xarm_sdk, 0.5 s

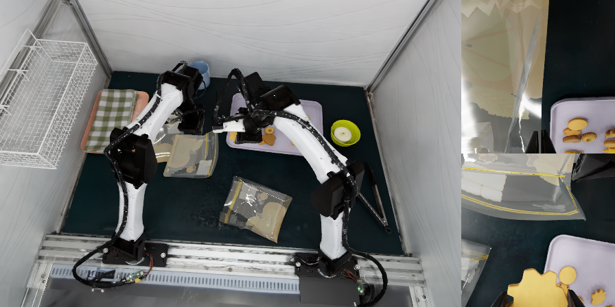R 343 2 212, 13 39 -91, 97 13 19, 43. L 400 137 128, -3 -24 -97, 99 -14 0, 2. Camera -117 14 961, 47 1 -88, 6 -100 2
right.set_servo_cartesian([343.0, 1.5, 212.2, 168.2, -21.2, 102.2])
right.set_gripper_position(388)
left.set_servo_cartesian([400.0, 137.0, 128.0, -180.0, 13.9, 82.2])
left.set_gripper_position(19)

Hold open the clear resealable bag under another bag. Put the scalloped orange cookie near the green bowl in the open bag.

right.set_servo_cartesian([325.0, 8.1, 219.0, 166.1, -21.6, 102.6])
right.set_gripper_position(361)
left.set_servo_cartesian([403.9, 139.8, 125.9, -179.6, 15.2, 91.3])
left.set_gripper_position(0)
